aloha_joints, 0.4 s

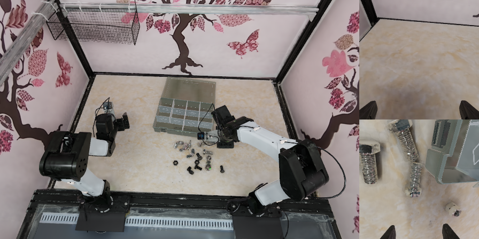R joints 29 85 51 -39 11 -63, 278 -186 83, 34 -2 -94, 94 1 34, 48. L joints 0 89 21 46 -6 -4, 387 321 93, 91 10 -39, 12 -99 1, 88. Camera -161 0 897, 55 1 -83, 3 -100 0
[-0.008, 1.561, 0.365, 0.800, -0.101, -0.077, 1.00, 0.510, 1.487, 0.887, -0.683, 0.188, -1.107, 0.54]

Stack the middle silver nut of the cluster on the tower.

[-0.008, 1.561, 0.365, 0.800, -0.101, -0.077, 1.00, 0.818, 1.461, 0.851, -0.825, 0.317, -1.746, 0.55]
